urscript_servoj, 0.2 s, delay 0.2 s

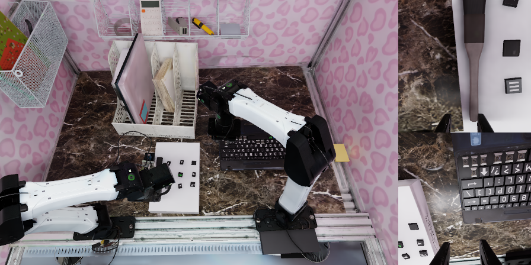R joints 37 100 85 -75 0 45, 250 -110 139, -2 0 -100, -12 -99 1, 30. L joints -68 68 40 -57 -14 -60, 105 147 72, 24 1 -97, -12 -99 -4, 28. Camera -137 -27 875, 50 0 -87, -4 -100 -2
servoj([0.6540, 1.7432, 1.4811, -1.3135, -0.0024, 0.7799]) # right
rq_move(171) # right
servoj([-1.1906, 1.1852, 0.6912, -0.9911, -0.2438, -1.0549]) # left
rq_move(179) # left

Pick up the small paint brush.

servoj([0.6540, 1.7432, 1.4811, -1.3135, 0.0006, 0.7798]) # right
servoj([-1.2105, 1.2170, 0.6302, -0.8686, -0.2612, -1.0941]) # left
rq_move(180) # left
